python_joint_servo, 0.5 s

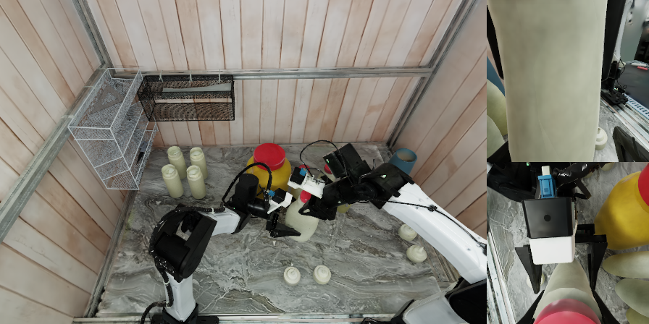R joints 38 88 92 -61 -17 -27, 266 -37 266, 21 56 -80, 94 -34 1, 42. L joints -29 105 52 39 77 15, 262 -31 190, -29 -96 -5, -96 29 -3, 86. Camera -139 101 911, 66 4 -75, 3 -100 -3
right.servo_j([0.664, 1.533, 1.600, -1.070, -0.305, -0.476])
right.gripper.move(0.042)
left.servo_j([-0.506, 1.833, 0.911, 0.677, 1.342, 0.270])
left.gripper.move(0.086)

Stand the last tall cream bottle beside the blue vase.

right.servo_j([0.551, 1.401, 1.633, -1.042, -0.342, -0.478])
right.gripper.move(0.000)
left.servo_j([-0.380, 1.803, 0.758, 0.543, 1.218, 0.301])
left.gripper.move(0.090)
